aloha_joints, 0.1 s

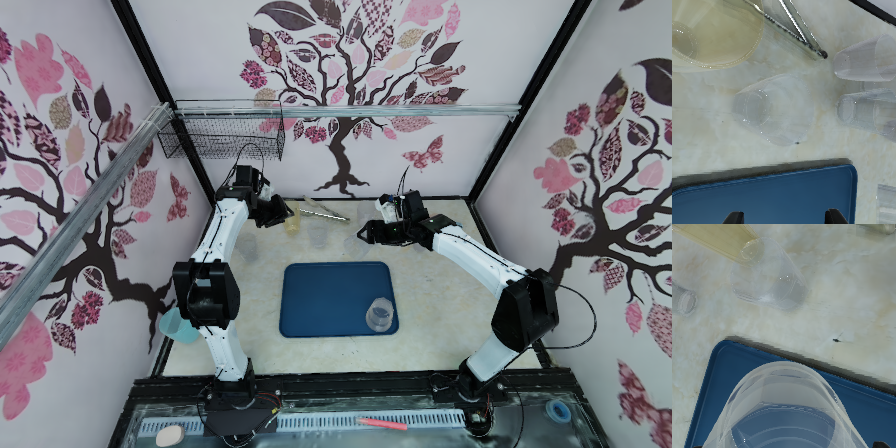R joints 26 96 80 -31 -21 25, 387 -54 206, 42 60 -68, 29 -80 -53, 69. L joints -3 108 103 -55 30 -22, 457 208 223, 42 -50 -75, 7 -81 58, 35. Camera -132 69 878, 64 -2 -76, -3 -100 1
[-0.057, 1.887, 1.804, -0.958, 0.525, -0.384, 0.39, 0.451, 1.678, 1.404, -0.546, -0.370, 0.433, 0.76]

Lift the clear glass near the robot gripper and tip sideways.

[-0.042, 1.940, 1.935, -1.225, 0.206, -0.215, 0.40, 0.503, 1.677, 1.462, -0.752, -0.157, 0.245, 0.30]
